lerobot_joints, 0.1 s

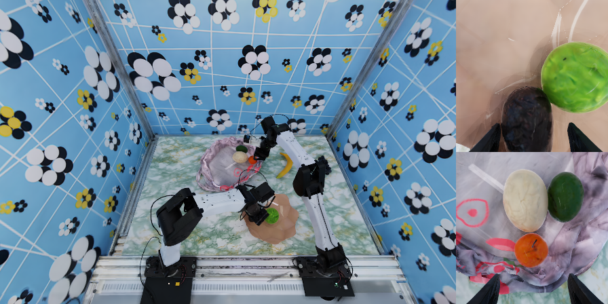R joints 19 147 146 -70 -14 -52, 521 -82 97, 22 33 -92, 94 -32 11, 68. L joints -60 106 72 -36 1 -11, 200 -53 61, 14 -29 -95, -77 -64 8, 68. Camera -123 72 888, 64 0 -77, 0 -100 -1
{"right_j1.pos": 19.2, "right_j2.pos": 146.7, "right_j3.pos": 145.5, "right_j4.pos": -69.8, "right_j5.pos": -14.4, "right_j6.pos": -51.7, "right_grip.pos": 73, "left_j1.pos": -60.1, "left_j2.pos": 106.0, "left_j3.pos": 72.1, "left_j4.pos": -36.4, "left_j5.pos": 0.6, "left_j6.pos": -11.1, "left_grip.pos": 73}

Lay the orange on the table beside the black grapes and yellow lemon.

{"right_j1.pos": 20.7, "right_j2.pos": 149.3, "right_j3.pos": 144.8, "right_j4.pos": -65.2, "right_j5.pos": -13.4, "right_j6.pos": -46.6, "right_grip.pos": 74, "left_j1.pos": -60.1, "left_j2.pos": 103.7, "left_j3.pos": 74.1, "left_j4.pos": -40.8, "left_j5.pos": 0.8, "left_j6.pos": -11.6, "left_grip.pos": 73}
